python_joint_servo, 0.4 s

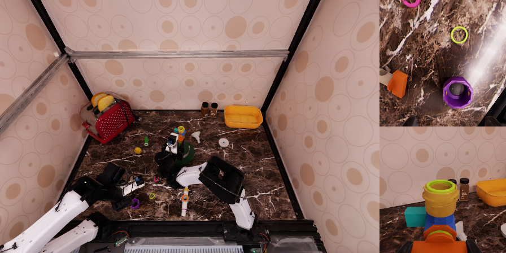R joints 65 117 63 53 78 2, 366 -8 185, 95 -32 -1, -32 -95 -2, 45. L joints -31 46 36 -63 6 29, 125 208 92, 19 -25 -95, -87 -50 -4, 59. Camera -131 -52 878, 64 -1 -77, -1 -100 1
right.servo_j([1.130, 2.048, 1.104, 0.921, 1.366, 0.035])
right.gripper.move(0.045)
left.servo_j([-0.539, 0.798, 0.623, -1.104, 0.112, 0.514])
left.gripper.move(0.059)

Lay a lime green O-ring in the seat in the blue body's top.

right.servo_j([1.138, 2.079, 1.157, 0.883, 1.409, 0.040])
right.gripper.move(0.034)
left.servo_j([-0.567, 0.805, 0.550, -1.085, 0.109, 0.492])
